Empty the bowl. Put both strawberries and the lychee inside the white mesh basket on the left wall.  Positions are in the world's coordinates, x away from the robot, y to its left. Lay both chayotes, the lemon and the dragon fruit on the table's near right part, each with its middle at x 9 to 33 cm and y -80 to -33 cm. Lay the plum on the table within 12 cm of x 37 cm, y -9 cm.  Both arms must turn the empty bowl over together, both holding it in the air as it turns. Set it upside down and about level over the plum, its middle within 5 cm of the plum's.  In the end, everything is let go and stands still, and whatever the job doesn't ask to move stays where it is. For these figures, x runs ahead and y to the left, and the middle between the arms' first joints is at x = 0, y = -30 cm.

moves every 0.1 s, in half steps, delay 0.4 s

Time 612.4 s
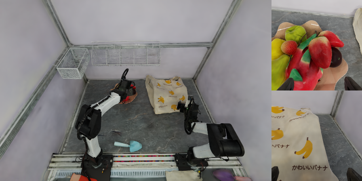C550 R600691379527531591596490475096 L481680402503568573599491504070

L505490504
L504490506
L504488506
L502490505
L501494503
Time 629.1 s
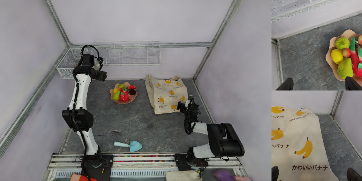C550 R600691379527531591596490475096 L436646408507575565595515473072

L542618475466532507506
L539608476467530505506
L535600474470528504500
L533592475472524503500
L526582476475518502500
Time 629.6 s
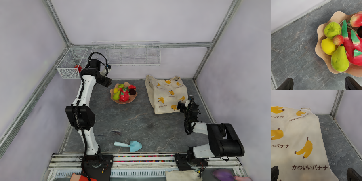C550 R600691379527531591596490475096 L443660406513584553588515455073

L523576477476516500500
L522570479478514501500
L520570478476514500500
L520572478476514500500
L520572478476512500500
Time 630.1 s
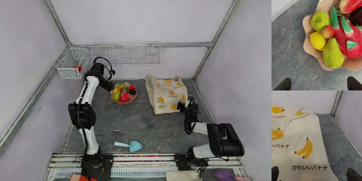C550 R600691379527531591596490475096 L448669403517588544581513442077

L519570476476512500500
L519568476478512501500
L516562479478510499500
L512558481480508500500
L512552483481506498500
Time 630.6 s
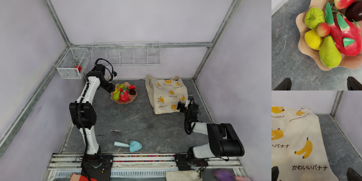C550 R600691379527531591596490475096 L449673401518590540577512438077

L512552483481504498500
L512552483481504498500
L511552485480504500500
L509546484483504499500
L507530488487502499500
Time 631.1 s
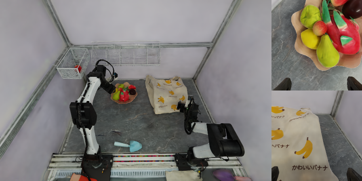C550 R600691379527531591596490475096 L450674401519590538576512436077

L504510491
L501496498
L500496500
L500496500
L499496502
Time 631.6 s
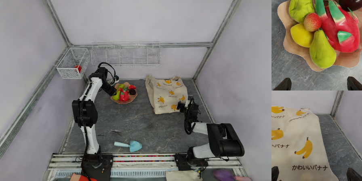C550 R600691379527531591596490475096 L451681399520593530575506434077

L499496502
L499496502
L499496502
L499496502
L499496502
L499496502
L499496502
L499496502
L499496502
L499496502
L499496502
L499496502
L503510503499502502500
L504522506497502501500
L509550510490502502500
L513576515486504503500
L516594518481504503500
L516586518484504502500
L512564518488504502500
L510544517495502502500
L509536515497502503500
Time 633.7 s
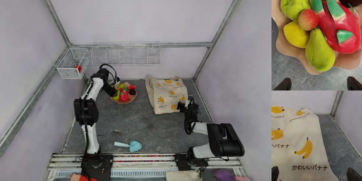C550 R600691379527531591596490475096 L452687399520595525574502433077

L509534510495502502500
L507534509
L504530511
L503528508495502502500
L503528508
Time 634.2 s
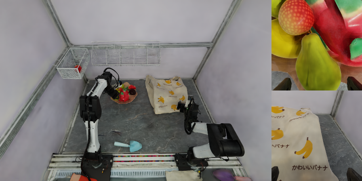C550 R600691379527531591596490475096 L455699400520597516573497432077

L504530506
L504528502495502502500
L504526502
L502524501
L502520501495502502495
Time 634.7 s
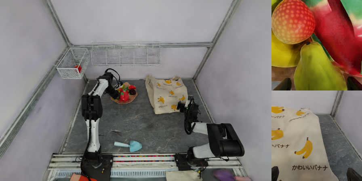C550 R600691379527531591596490475096 L455702402520597515573496431077

L501518503497500501495
L501516503497500501494
L500516500497500503494
L500516500497502503494
L500514500497500501494
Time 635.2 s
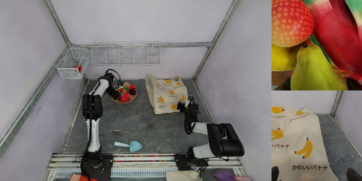C550 R600691379527531591596490475096 L456703402520597514573495431073

L500510500497500501494
L497502501499500502494
L497500501499500502494
L498500499499500502494
L499500497499500502494
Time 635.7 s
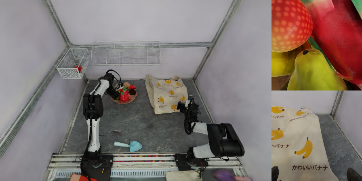C550 R600691379527531591596490475096 L456705402520597513572494431062

L499500497499500502494
L497500497499500502494
L499500497500500500494
L499500497500500500495
L499500497500500500495
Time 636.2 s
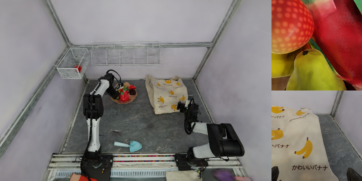C550 R600691379527531591596490475096 L456705402519597513572495431054

L499500497500500500507
hold
hold
hold
L497476497504500500500
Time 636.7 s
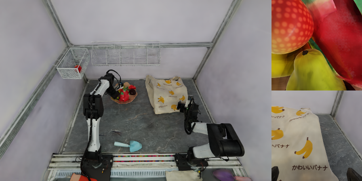C550 R600691379527531591596490475096 L456705402519597513572495431053

L494452498509500500500
L496410494520500498500
L500370491529502498500
L530374482530514502500
L554400480526522505500
L572444470517528507500
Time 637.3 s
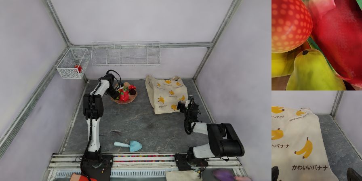C550 R600691379527531591596490475096 L456704402519597513572495431053

L581482463507532509500
L576490466506534511500
L566484470509530510500
L565478467510532511500
L567476462511532509500
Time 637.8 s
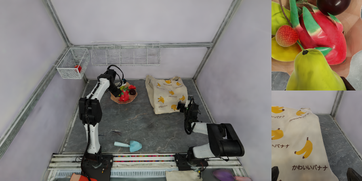C550 R600691379527531591596490475096 L464688397519595523564506424053

L563476466511530509500
L564476463512532507500
L563478460511534509500
L556480461512530507500
L560478458514532508500
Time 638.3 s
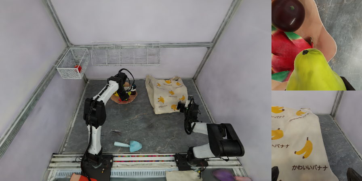C550 R600691379527531591596490475096 L480690389517597519545510411053

L559478454514534508500
L554476462515530506500
L555476459515532506500
L556478457515532506500
L549478458513530506500
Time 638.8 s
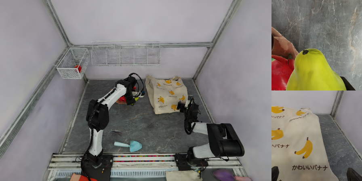C550 R600691379527531591596490475096 L493691379514597517524514404053

L551478452513532506500
L550478450513534506500
L541478455514530504500
L544480449514532504500
L544480445514532504500
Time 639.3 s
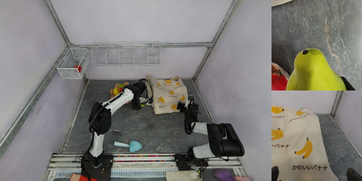C550 R600691379527531591596490475096 L504691368512598518500518402053

L540480454514528504500
L542480449514532504500
L540480443514534504500
L532480451512528503500
L533478445514532502500
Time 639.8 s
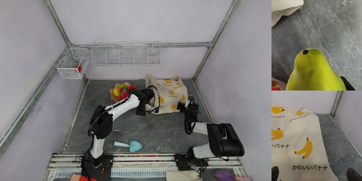C550 R600691379527531591596490475096 L514691354509598519475521405053

L532480442514534502500
L526480450513528501500
L529480443513532501500
L528480440514534502500
L522482450512528503500
